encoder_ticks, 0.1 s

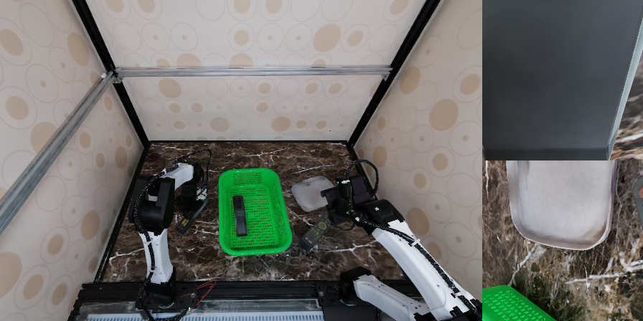R joints 16 55 51 -51 7 86, 253 -255 191, 58 4 -81, -77 -29 -57, 72. L joints -9 115 77 -71 -5 20, 283 271 35, -30 13 -94, -50 -87 4, 6. Camera -129 65 881, 65 -1 -76, -1 -100 1
2229,2674,2631,1469,2133,3025,72,1940,3360,2925,1245,1994,2272,6

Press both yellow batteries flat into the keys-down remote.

2229,2674,2631,1469,2133,3025,72,1934,3349,2947,1250,1988,2259,5
